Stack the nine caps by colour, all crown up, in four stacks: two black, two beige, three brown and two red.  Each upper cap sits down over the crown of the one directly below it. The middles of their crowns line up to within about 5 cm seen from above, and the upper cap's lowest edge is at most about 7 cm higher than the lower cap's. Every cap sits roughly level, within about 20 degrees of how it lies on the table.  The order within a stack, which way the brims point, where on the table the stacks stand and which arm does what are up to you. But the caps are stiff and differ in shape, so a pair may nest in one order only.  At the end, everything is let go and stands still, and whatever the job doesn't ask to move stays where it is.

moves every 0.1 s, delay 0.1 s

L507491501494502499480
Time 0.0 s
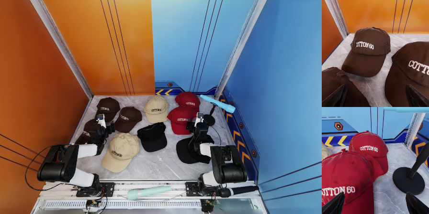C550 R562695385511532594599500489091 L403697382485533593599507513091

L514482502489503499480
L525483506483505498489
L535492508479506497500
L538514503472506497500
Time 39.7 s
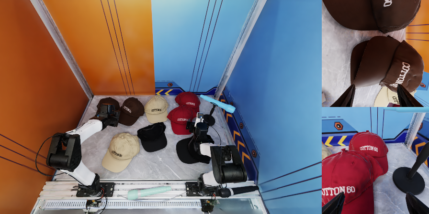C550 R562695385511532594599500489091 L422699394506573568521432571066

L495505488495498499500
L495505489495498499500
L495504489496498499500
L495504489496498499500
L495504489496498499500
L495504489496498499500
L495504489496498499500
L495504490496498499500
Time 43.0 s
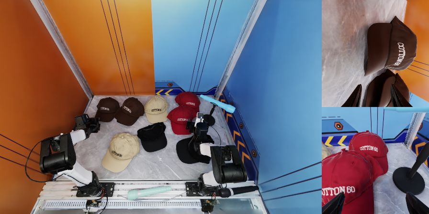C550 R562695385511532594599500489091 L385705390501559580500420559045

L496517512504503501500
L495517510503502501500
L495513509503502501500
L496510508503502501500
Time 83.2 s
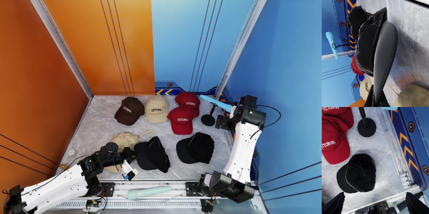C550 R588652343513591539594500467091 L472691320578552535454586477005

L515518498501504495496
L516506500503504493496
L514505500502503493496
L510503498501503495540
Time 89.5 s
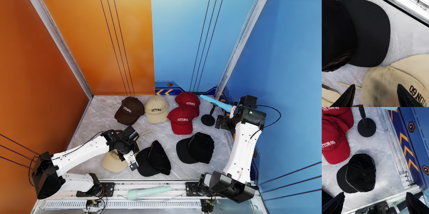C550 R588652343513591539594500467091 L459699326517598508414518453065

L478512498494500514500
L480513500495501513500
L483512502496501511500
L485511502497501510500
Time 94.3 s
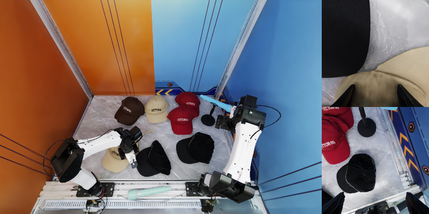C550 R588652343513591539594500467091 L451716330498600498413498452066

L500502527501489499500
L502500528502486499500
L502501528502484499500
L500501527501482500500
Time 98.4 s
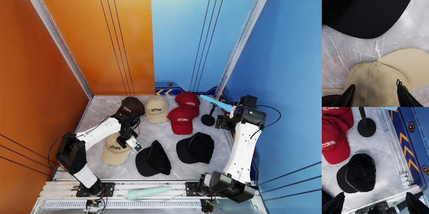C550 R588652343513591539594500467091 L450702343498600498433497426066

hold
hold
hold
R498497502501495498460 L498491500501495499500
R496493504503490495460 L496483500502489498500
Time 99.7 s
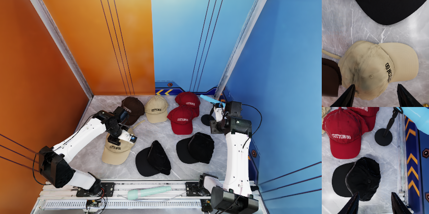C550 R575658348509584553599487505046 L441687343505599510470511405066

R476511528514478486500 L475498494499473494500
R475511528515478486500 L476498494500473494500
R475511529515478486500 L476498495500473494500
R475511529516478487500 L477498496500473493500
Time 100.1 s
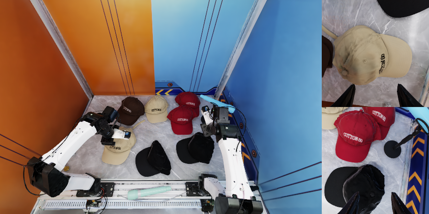C550 R566666354503579561593475527046 L432683341506599514498514401066

R474510529516478487500 L477498496500473493500
R473509529516477487500 L477498497501473493500
R472508529516477487500 L477498496501474493500
R471507529517477488500 L477498497501474493500
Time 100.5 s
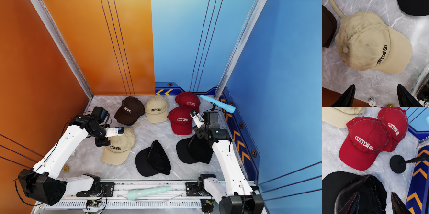C550 R556674361495572569579461547046 L422680340506598521529518406066

R470509528516476488500 L478498497501474493500
R469511528515476488500 L478498498501474493500
R468510527515475489500 L478498498501474493500
R467509527516475489500 L477497498501474493500
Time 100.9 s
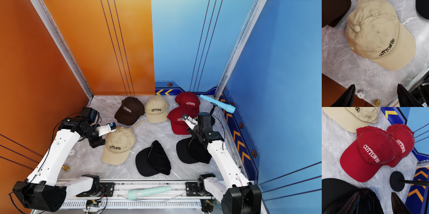C550 R548681367486567573562448559046 L414676339505597526554519418066

R466508526516474490500 L478496499502474492500
R465508525516474490500 L478495500502474492500
R465508524515474490500 L478492501503474492500
R464508523515474490500 L477490502504474493500
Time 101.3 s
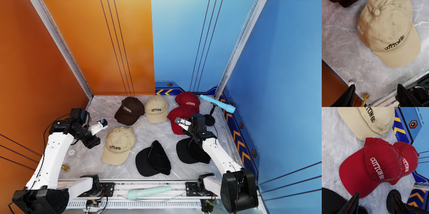C550 R539688373475562574540437566046 L406675337502596528576517437066

R464508523515473490500 L477488503505474493500
R464509522515473490500 L477487504506474493500
R464510520515473490500 L477488504506475493500
R463510519515473490500 L476488504505475494500
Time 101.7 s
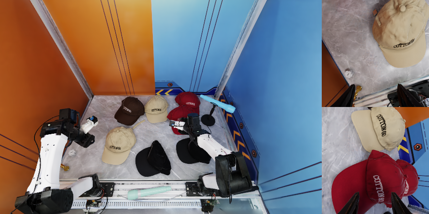C550 R531693379465559572520429568046 L399671336499595531589515457066

R462509520516473490500 L475488504505475494500
R462507522516473490500 L475487504505474494500
R461504524517473491500 L474489504505474493500
R460503525517473491500 L474490505505474493500
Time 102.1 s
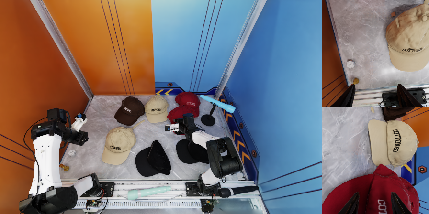C550 R521703385453558566492423563046 L390666334493593535598512487066

R459507524516473491500 L473491505505474493500
R460511523515473491500 L474491506505475494500
R470507516512479494500 L481494506504482495500
R474508513510483495500 L484496507503485496500
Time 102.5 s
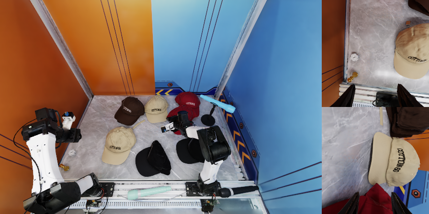C550 R512708391444557560474419552046 L384663334489592536599508510066

R476507510509485496500 L485498506503488496500
R476509511508486497500 L485498507503488496500
R479510509507488497500 L486498507503490497500
R482508508506490498500 L488498507502492498500
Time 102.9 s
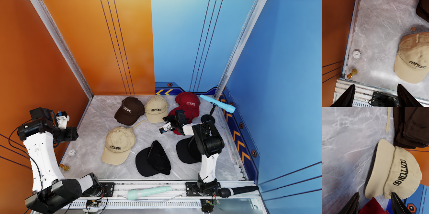C550 R506713395439556556463418542046 L380662333486592536597505524066

R484505507505491499500 L489499507502493498500
R486502505504493500500 L491500507502494498500
R490500503503495500500 L489500507502493498500
R491499501502496501500 L487499507503491498500
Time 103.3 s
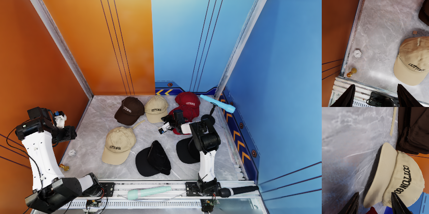C550 R504715396438556554459417539046 L379661333486592536596503529066

R492498500502497501500 L485498507503489498500
R492499500502497501500 L485498507503488498500
R492499500501497501500 L486498507503489499500
R493499500501497501500 L487499506502492499500
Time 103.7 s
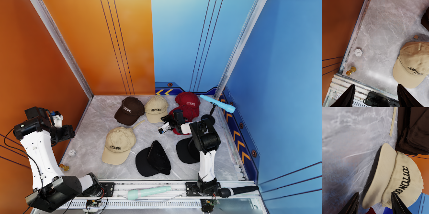C550 R503715396437556554459417537046 L377660333485592536592500539066

R493500500501497501500 L489500506501495500500
R493500500501497501500 L490501506501497501500
R493500500 L491502506
R493499500 L491502506
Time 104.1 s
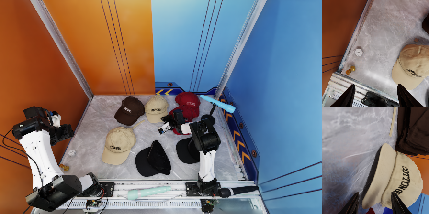C550 R503715396437556554459417537046 L376660333484592536591499542066

R493500500 L491502506
R494500500 L491502506
R495499501 L491502506
R496499501 L491502506
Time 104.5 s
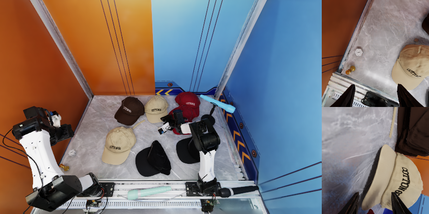C550 R503715396437555554459417537046 L376660333484592536591499542066

R496499501 L492502506
R496500501 L493501505
R496500501 L496500504
R496500501 L497501502
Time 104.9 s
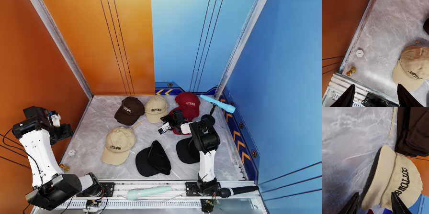C550 R503715396436555554459417537046 L375660334483592536590500543066

R496499501 L498501502
R496499501 L498501502
R496499501 L498501502
R497500500 L498501502
R497500500 L498501502
R497500500 L498501502
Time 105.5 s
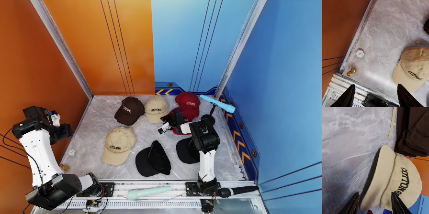C550 R502714396436555554459416536046 L375660334483592536590500543066

R497500500
R497500500
R497500500
R498499500
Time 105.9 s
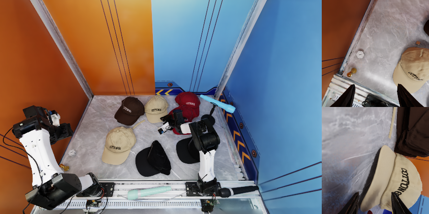C550 R502715396436555554459416536046 L374660335482591537590500543066

R498499500
R498499500
R493504502501501500500
R489508504501502499500
R487510506501503499500
R489510509501505499500
R493505512501506499500
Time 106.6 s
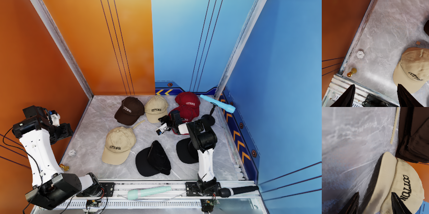C550 R498717396435555553457417535046 L374660335482591537590500543066

R495501514501506500500
R496500513501505500500
R496501512500504500500
R496502511499504500500
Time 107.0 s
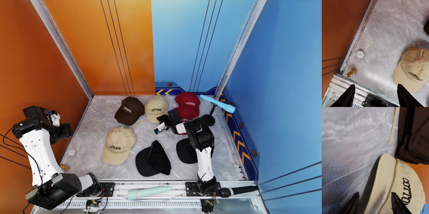C550 R495718400437554555458416534046 L374660335482591537590500543066

R495502510499504500500
R498504506498504500491
R502507502498503499491
R505509500498503499484
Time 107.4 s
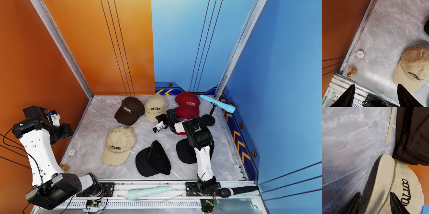C550 R493718401437553556458416533038 L374660335483591537590500543066

R506509500498503499489
R507508499498503500484
R508507499499503500490
R508504498499503500486
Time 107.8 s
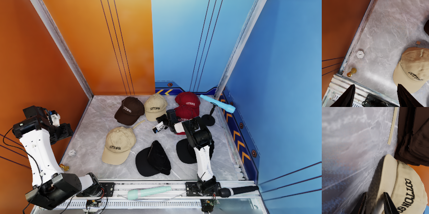C550 R493718402436552556459415533019 L374660335483591537590500543066

R509505495497503499490
R509503494495503498484
R511504491492503496487
R512501491491504495489
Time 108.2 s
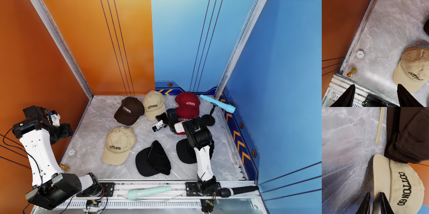C550 R491712403433546559462411527011 L374660335483591537590500543066

R511500491490504495490
R512493494491505499490
R512486496493505504490
R512476498495506510490
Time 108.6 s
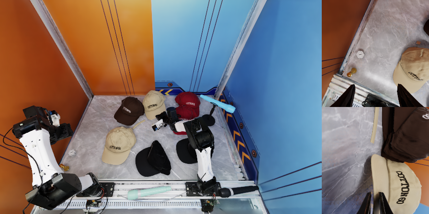C550 R491710403434548558462412529011 L374660335483591537590500543066

R511468499497506514491
R511459501499507518492
R510453502500506521493
R508446504502506523493
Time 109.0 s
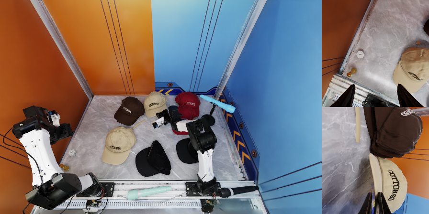C550 R492701403430539560476408532007 L374660335483591537590500543066

R507440506504506525494
R506436506506506526495
R506431506507506526495
R506440504508505520495
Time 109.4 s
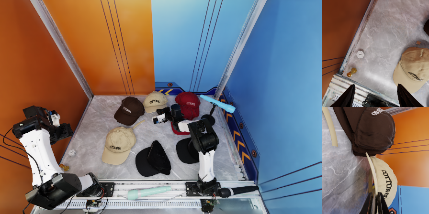C550 R493692405427527563494406534006 L374660335483591537590500543066

R507451502508503514495
R507461501507502509495
R507470500506502507495
R508473500506502505495
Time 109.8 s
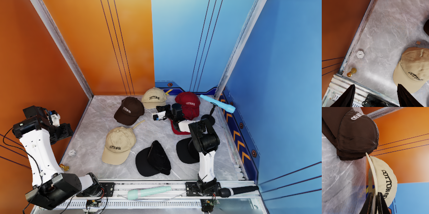C550 R492685406426518565505406532006 L374660335483591537590500543066

R508473500506503505495
R508475500506502504495
R508475500506503504495
R508475500506502503495
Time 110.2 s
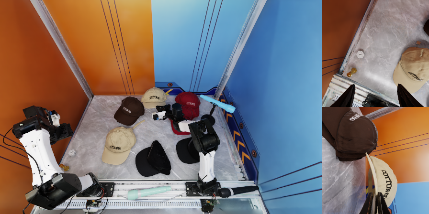C550 R492685406426517565506406533006 L374660335483591537590500543066

R508475500506503503495
R508475500506503503495
R508476500506503503495
R508476500506503503495
R508475500506503503496
R508475500506503503495
R508476500506503503496
R508475500506503503495
R508475500506503503495
R508476500506503503495
R508475500506503503496
R508475500506503503496
R508476500506503503495
R508475500506503503496
R508475500506503503495
R508475500506503503495
R508459496507503504496
R509443492509503504496
R502433477511503505496
R495435465511504505496
R487456459507503504496
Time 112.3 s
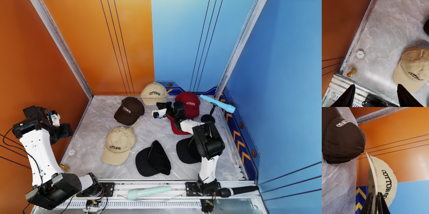C550 R493670402426509567510404524006 L374660335483591537590500543066

R480473460505503502496
R480484465503503501495
R491492480502505501495
R491491481503505501496
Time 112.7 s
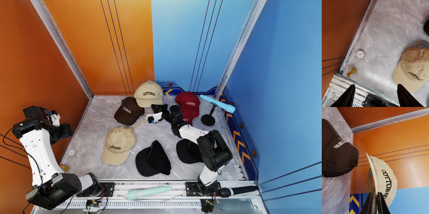C550 R485662388424504565511403519006 L374660335483591537590500543066

R488489478503505501496
R482487470504505501496
R487485477505504501495
R488486478505505501495
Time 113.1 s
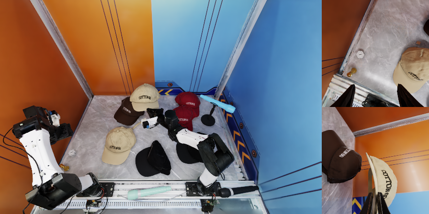C550 R478661379424504564511402519006 L374660335483591537590500543066

R488490479505506501496
R484492474505506500496
R488490479505504501496
R488488480506504501495
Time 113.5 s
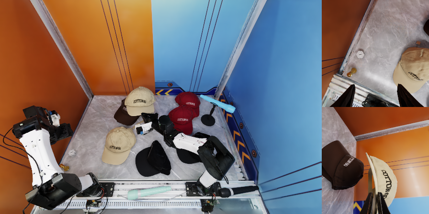C550 R470662370424505564509402518006 L374660335483591537590500543066

R488488480506506502496
R483489475506506502496
R487489479506504502496
R488490482505505502496
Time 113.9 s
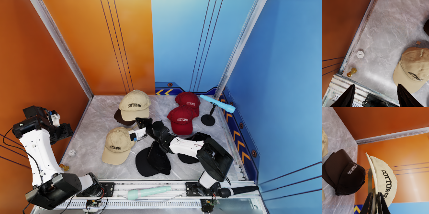C550 R463662362423505564507402516006 L374660335483591537590500543066

R487494483505506502496
R481496478505506501496
R484497483505504501496
R484500485504505501496
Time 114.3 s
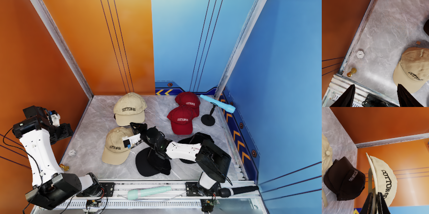C550 R455663351422504563506401513006 L374660335483591537590500543066

R483499486504507501496
R478499481505507502496
R481494485504505502496
R482494486504505503496
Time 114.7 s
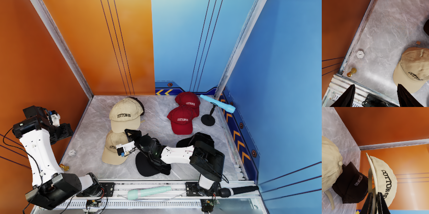C550 R448667343423506563502401512006 L374660335483591537590500543066

R482495486505507503496
R477499481505507503496
R482499484504505502496
R484502486503505502496
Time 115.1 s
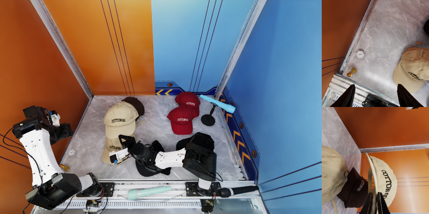C550 R441671335423506564501400510006 L374660335483591537590500543066

R485502487504507503496
R482506485504507503496
R484506485503505503496
R490506491503505503496
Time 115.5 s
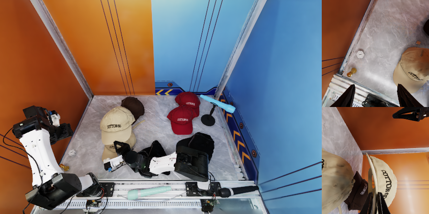C550 R436675330425505566500400508006 L374660335483591537590500543066

R495503498503506504496
R496503500503506504496
R496504498502505504496
R495502497502504504496
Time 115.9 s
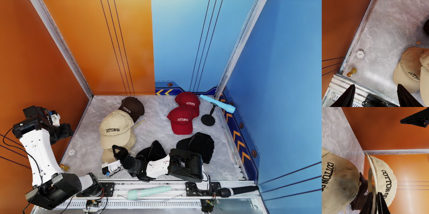C550 R434680327426505568499400507006 L374660335483591537590500543066

R496500498502504504496
R496498499502504504496
R497499499502504504496
R496500499502503503496
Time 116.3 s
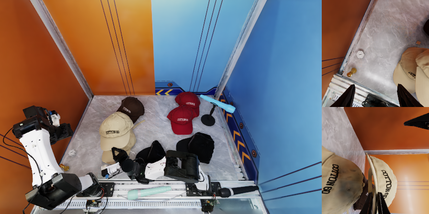C550 R433683326427504568499400506006 L374660335483591537590500543066

R497501499502503503496
R498498500502503503496
R498496501501503503496
R499494502501503503496
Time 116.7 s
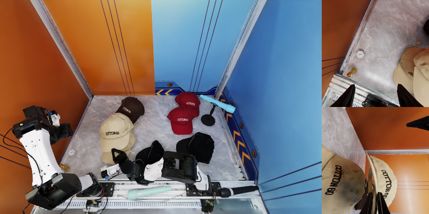C550 R432684325427504569499400505006 L374660335483591537590500543066

R499494502501503503496
R499495502501503503496
R499495502501502503496
R499495501501502503496
R499495501501502503496
R499495501501502502496
R499495501501502502496
R499496501501502502496
R499496501501502502496
R499496501501502502496
R499496501501502502496
R499496501501502502496
R499496501501502502496
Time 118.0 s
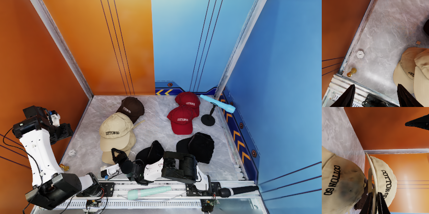C550 R432683326428503569501400505006 L374660335483591537590500543066

R499497501
hold
hold
hold
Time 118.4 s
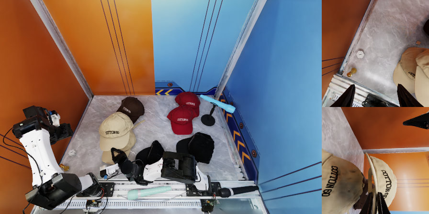C550 R432683326429502570502400505006 L374660335483591537590500543066

hold
R500513498
R500526495
R501536493
R503538492
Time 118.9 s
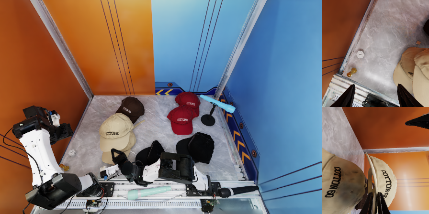C550 R431689325429502570502400504006 L374660335483591537590500543066

R505529495
R506521498
R506517500
R506517501
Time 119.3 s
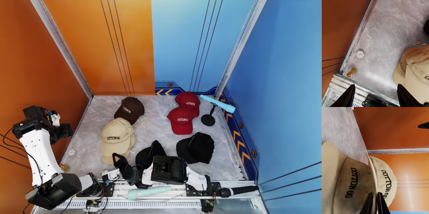C550 R431696323429501570503400504006 L374660335483591537590500543066

R506514500500501500540
R505512500500500499540
R505510500499500498528
R504510499
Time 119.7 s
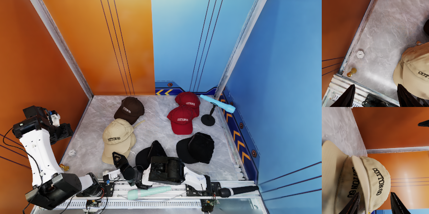C550 R432697324429498571505400503045 L374660335483591537590500543066

R504511499499500497500
R504512499499500496500
R504512499499500496500
R504510501495500492521
